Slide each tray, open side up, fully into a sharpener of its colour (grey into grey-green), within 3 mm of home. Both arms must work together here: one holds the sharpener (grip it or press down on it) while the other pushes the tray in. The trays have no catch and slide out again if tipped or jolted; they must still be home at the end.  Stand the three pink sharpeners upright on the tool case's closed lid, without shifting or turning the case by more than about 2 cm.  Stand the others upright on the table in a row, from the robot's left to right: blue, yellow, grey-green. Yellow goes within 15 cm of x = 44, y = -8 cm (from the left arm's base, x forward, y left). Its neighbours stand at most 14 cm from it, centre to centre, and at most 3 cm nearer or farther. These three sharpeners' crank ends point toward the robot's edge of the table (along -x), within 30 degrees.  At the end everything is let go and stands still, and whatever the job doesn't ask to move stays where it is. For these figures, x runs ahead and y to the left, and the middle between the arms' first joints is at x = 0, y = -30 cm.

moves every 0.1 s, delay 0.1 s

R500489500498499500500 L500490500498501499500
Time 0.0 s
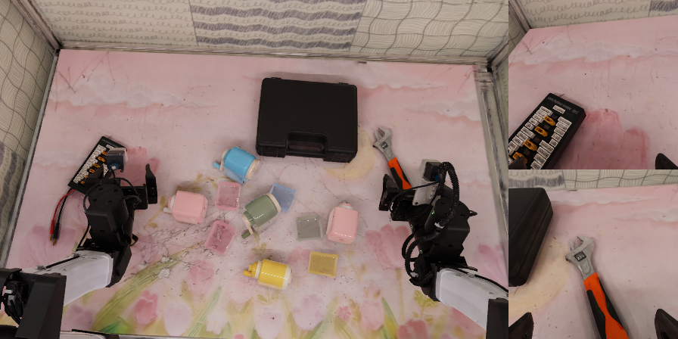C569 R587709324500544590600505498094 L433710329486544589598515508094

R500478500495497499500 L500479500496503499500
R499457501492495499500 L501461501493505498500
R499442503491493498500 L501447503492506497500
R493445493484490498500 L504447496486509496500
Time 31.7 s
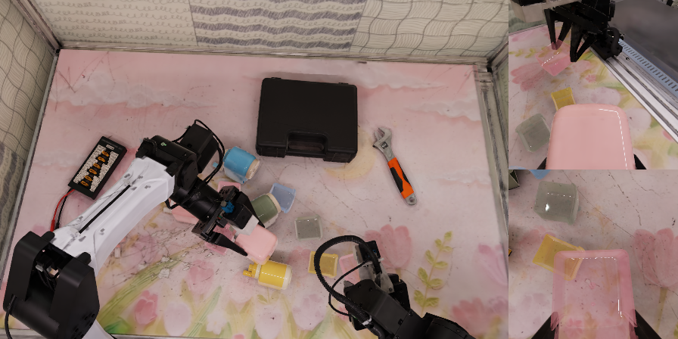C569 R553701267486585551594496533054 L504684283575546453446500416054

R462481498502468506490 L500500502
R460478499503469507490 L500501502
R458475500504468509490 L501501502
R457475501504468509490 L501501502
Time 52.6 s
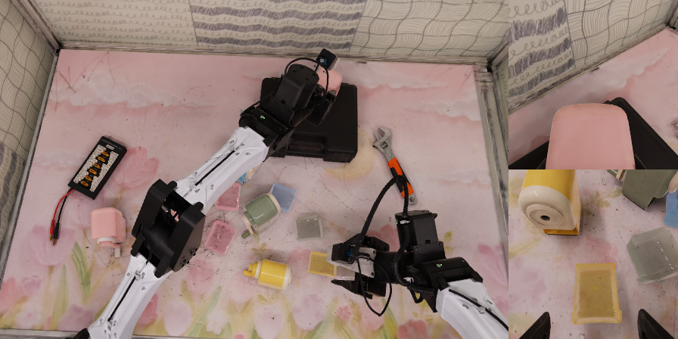C569 R546713276432572513518500598067 L542696372553550568579501439054

R498530505 L499511500
R498521507 L499513499
R497515509503500501500 L499514498
R498508508 L498514498
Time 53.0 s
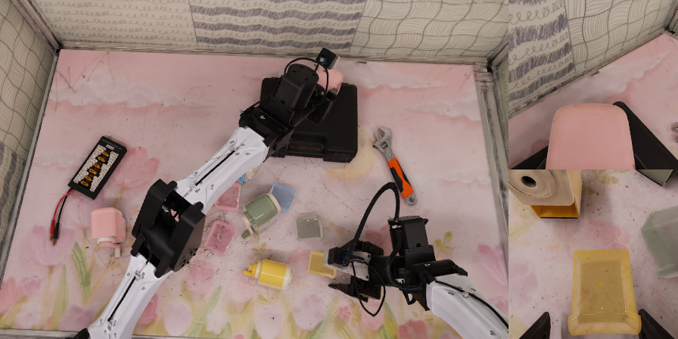C569 R546723276432573511518502598067 L543695372553548569579501439054

R498504506 L498514498
R499502503 L498514498
R499502501 L498514497
R499502500 L498511498498500501524
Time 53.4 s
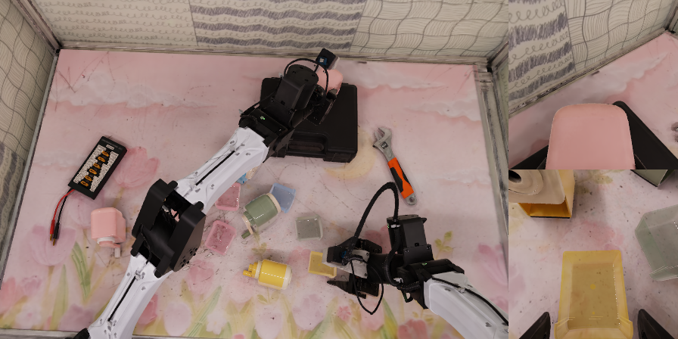C569 R546723277432572513518500598068 L542696372553549569579501439054

R499502500 L499505499499500501524
R499502499 L500498499499500500522
R499502499 L499497498
R499501500500500500460 L495486491
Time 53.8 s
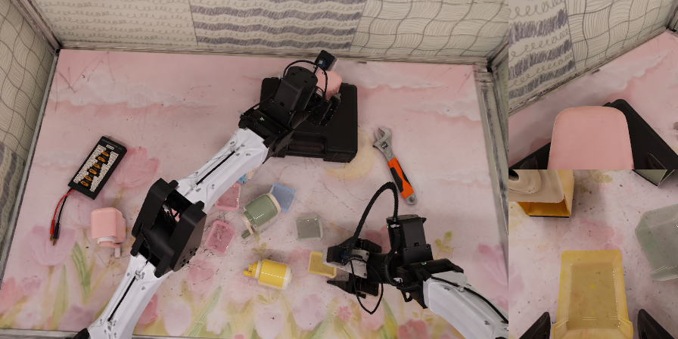C569 R546724277432572513518500598068 L542696372553548569579501439077

R500500499500500500460 L490475484
R500500499500500500460 L484465476
R500500499500500500460 L481449471
R500500499500500500460 L480436469502501499500
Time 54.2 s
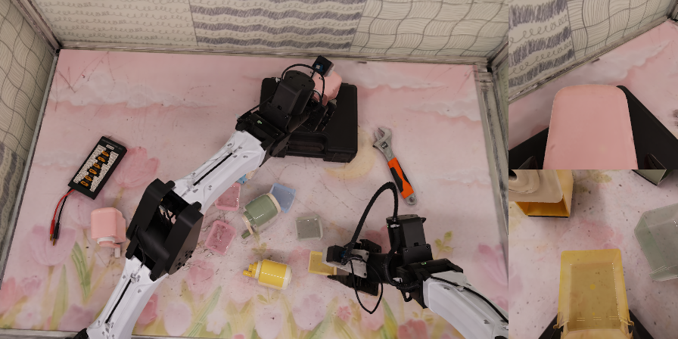C569 R546724278432572513519500598046 L539697369552552568579501439077

R500500499500500500460 L486445477
L487465470500506500500
L488487462498510502500
L486501451496514504500
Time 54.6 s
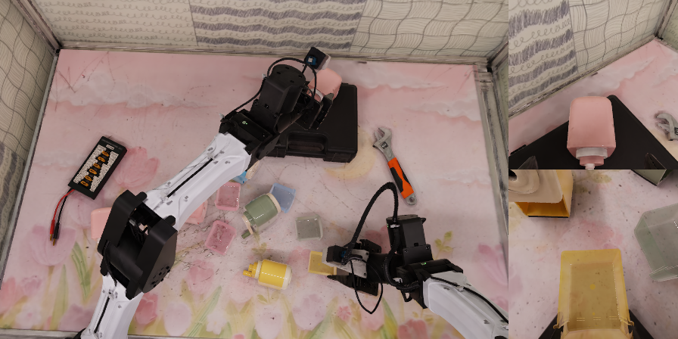C569 R546724278432572513519500598046 L534684360555550567577501436077

L492493464498512501500
R500495499 L494482465501514499491
R500489499 L495478463503516498491
R500485500 L492484453501518499494
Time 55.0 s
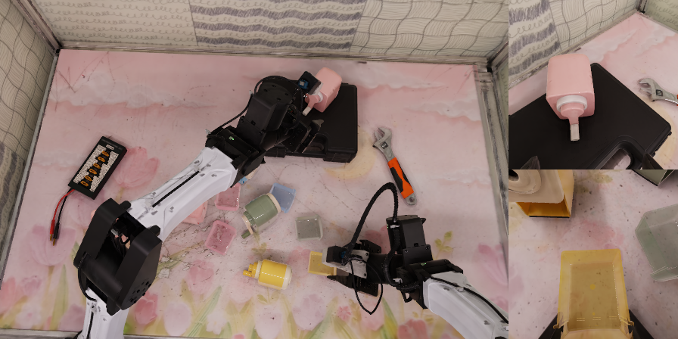C569 R546723277432572512518501598046 L530689349561555558569500427069

R500476502 L493485450501519499500
R500469504 L494486450501520499500
R499463506 L493488450501520500500
R500464504 L492490449501521500500
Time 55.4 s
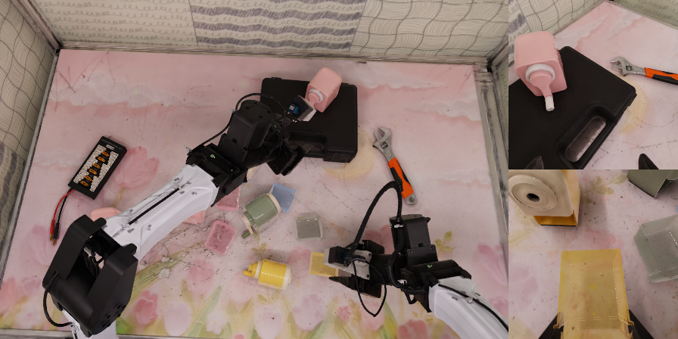C569 R546717277432572513518500598046 L527689337568556547557500418069

R500468501 L492492448501521500500
R501471499 L492493448501521500500
R501488500 L492494447500521500500
R501504501 L491495446500521501500
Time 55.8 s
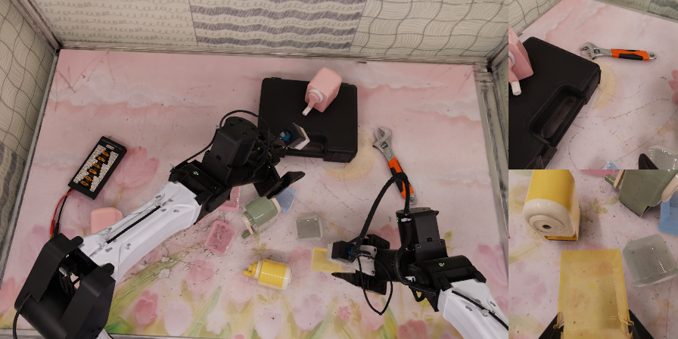C569 R545708277431572513518499598046 L523690322576556533539501408069

R501516501 L490498445499521501500
R501518502 L489500443498521502500
R500514505 L489502442497521503500
R499508509 L489504441497521503500
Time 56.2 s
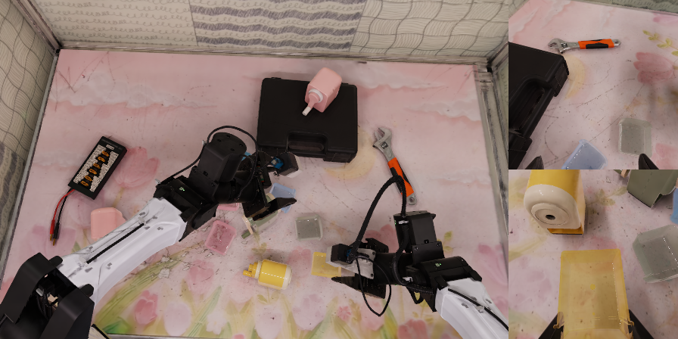C569 R546713275432573510518503598046 L520691309580557520523502403069

R499504509503500500490 L489504439497522503500
R499501507 L488505438497522503500
R500499507 L489505437496522503500
R500499506 L489505436496522503500
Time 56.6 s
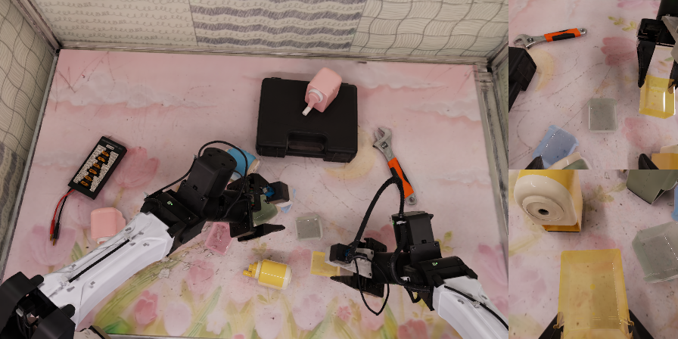C569 R546715276432572511518502598046 L516693296580559507506504400069

R500499506 L489505438496521503500
R500499506 L489505443496520503500
R500499505 L491504453496516502500
R500498505 L491505459495513502500
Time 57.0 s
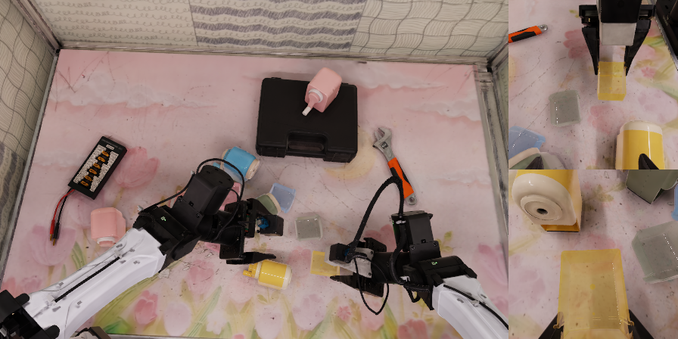C569 R546715276432573511518502598046 L513694284579561495489505401069

R500497504 L492507463495511502500
R500497504 L492506465495511502500
R500497503 L493504468495510502500
R500498503 L494503471495509501500
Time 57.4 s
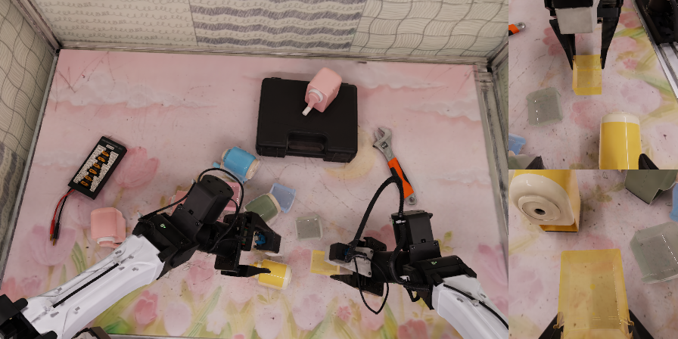C569 R546715277432572512518501598046 L512697279578562489482505402069

L494501473495507501500
L495503476495506501500
L496503479495505501500
L496505481495504500500
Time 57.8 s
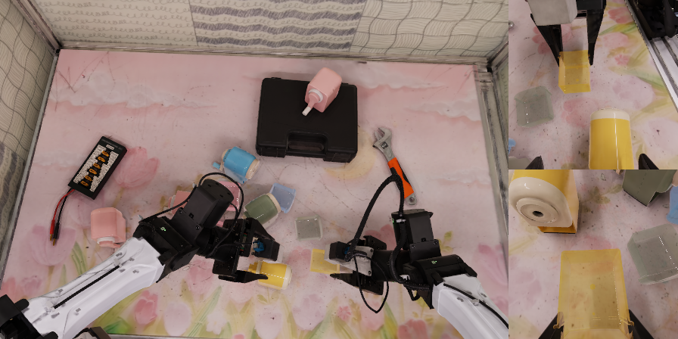C569 R546714277432572512518501598046 L511699277577563487480504402069

L497504482495504500500
L497502483495504500500
L499499485495504500500
L499499485495504500500
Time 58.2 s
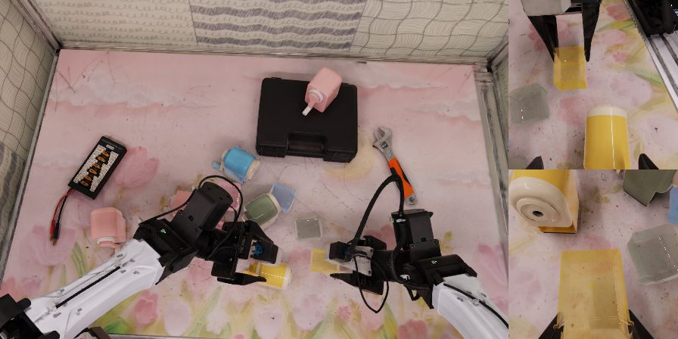C569 R546715277432572512518501598046 L511700276577563487479504402069

L498499485495504500500
L498499485495504500500
L498500486495503501500
L498500488496502501500
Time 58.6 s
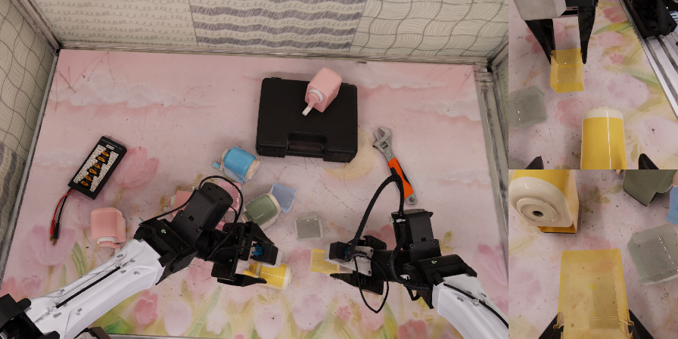C569 R546715277432572512518501598046 L511700274577562483477502403069

L497500492
L498499496
L499498499
hold
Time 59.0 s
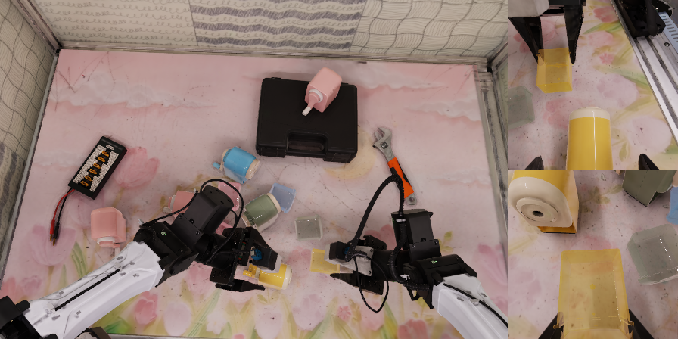C569 R546715277432572512518501598046 L510700272576562481476500403069

hold
hold
L504508501
L508517501
L509526501
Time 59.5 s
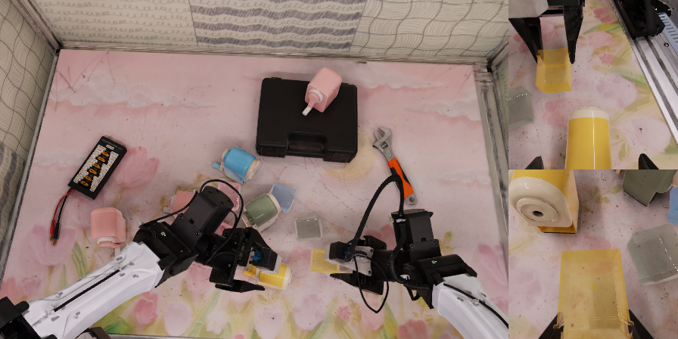C569 R546715277432572512518501598046 L511701272576562481475500403069

L509532504
L507532506
L506528508502498499500
L505522508503498499500
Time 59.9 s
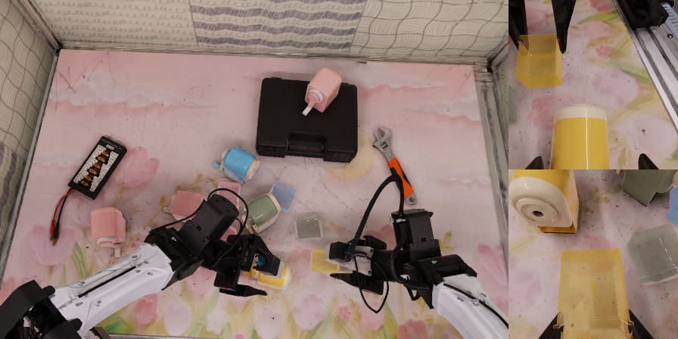C569 R546715277432572512518501598046 L512709270575562479475498403069

L504518508503498499500
L504512507503499499500
L503509506
L502507505
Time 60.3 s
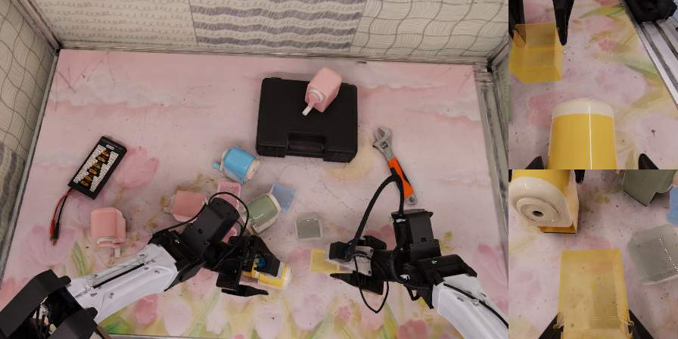C569 R546715277432572512518501598046 L512713271577561480475499403069

L501507504
L501508504
L500508503
L500507503
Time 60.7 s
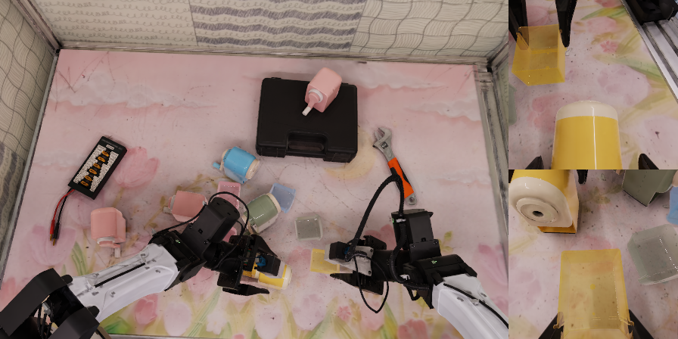C569 R546715277432572512518501598046 L513714272577561481475500403069

L500504503
L500502503501499501460
L499502502501499501460
L499501502500499501460
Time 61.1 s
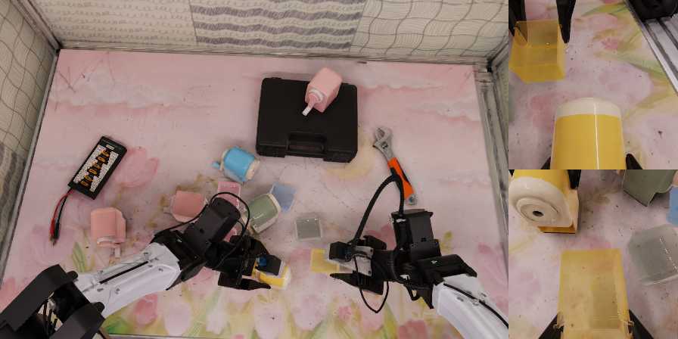C569 R546715277432572512518501598046 L513714272577561481476500403047

L499501501500499501460
L499501501500499501460
L499501501500499501460
L499494501
